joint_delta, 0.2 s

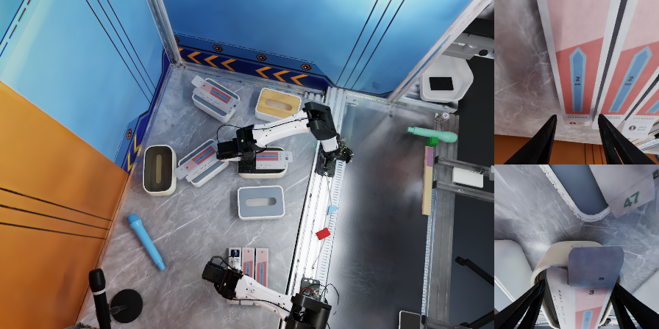R joints 22 110 86 -69 1 9, 327 -185 80, -1 -4 -100, 21 -98 4, 87. L joints -9 97 63 -57 -9 71, 282 287 51, 1 17 -99, -99 -16 -4, 58. Camera 250 190 1299, 6 -28 -96, -98 -20 0

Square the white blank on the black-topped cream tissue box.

R500500500500500500499 L500495515476500500514
